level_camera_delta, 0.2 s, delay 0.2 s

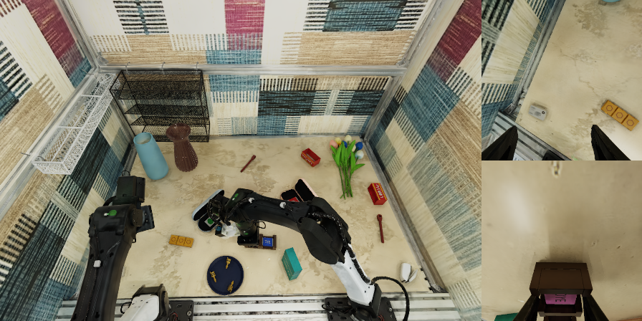R 35 846 330, 21 98 -1, 7 0 100, 44. L -334 668 309, -43 84 34, 87 28 41, 71. Camera 875, -1 77 63, 100 1 0

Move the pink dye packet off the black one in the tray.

R500500499500501499494 L500500500500500500501
